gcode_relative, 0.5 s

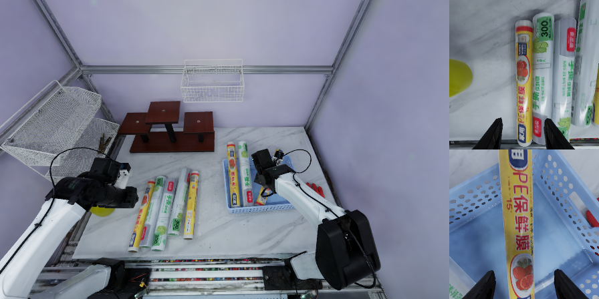R 336 -264 111, 47 -29 -83, -49 -87 3, 59. L 231 279 165, 32 0 -95, -1 -100 0, 47. Camera -50 -61 793, 63 -1 -78, -2 -100 0

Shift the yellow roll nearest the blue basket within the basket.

T1 G91 G1 X15.8 Y-8.6 Z-28.5 A-0.1 B0.0 C0.1 S60.3
T2 G91 G1 X0.0 Y0.0 Z0.0 A0.0 B0.0 C0.0 S46.2
